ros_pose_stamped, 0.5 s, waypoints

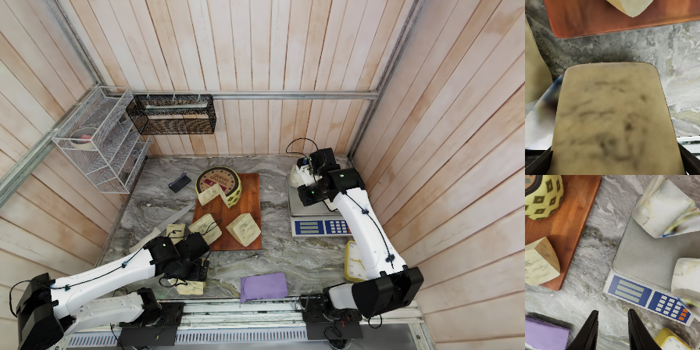R 308 -226 258, 42 17 -89, 36 -93 -1, 25. L 115 178 76, 11 0 -99, -9 -100 -1, 93. Camera -114 -66 890, 63 -2 -77, -2 -100 0
right_pose: {position: {x: 0.3080, y: -0.2260, z: 0.2576}, orientation: {x: -0.955, y: -0.178, z: -0.230, w: 0.048}}
right_gripper: {position: 0.0254}
left_pose: {position: {x: 0.1146, y: 0.1780, z: 0.0759}, orientation: {x: -0.997, y: 0.046, z: -0.056, w: 0.000}}
left_gripper: {position: 0.0929}

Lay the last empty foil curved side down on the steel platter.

right_pose: {position: {x: 0.3079, y: -0.2261, z: 0.2575}, orientation: {x: -0.955, y: -0.178, z: -0.230, w: 0.048}}
left_pose: {position: {x: 0.1149, y: 0.1792, z: 0.0752}, orientation: {x: -0.997, y: 0.045, z: -0.060, w: 0.003}}
left_gripper: {position: 0.0870}
